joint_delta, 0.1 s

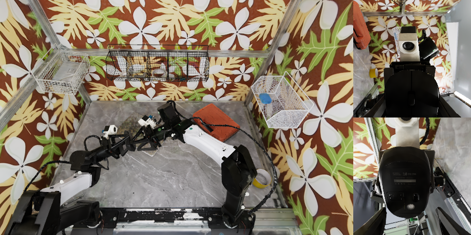R joints 41 102 86 -22 -68 53, 228 103 275, -38 89 -24, 10 -21 -97, 67. L joints -4 68 17 79 58 -112, 251 139 276, 39 -89 23, -11 20 97, 57. Camera -118 -57 882, 63 -1 -78, 0 -100 1

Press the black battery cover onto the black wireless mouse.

R456494530392470422501 L500500500500500500474
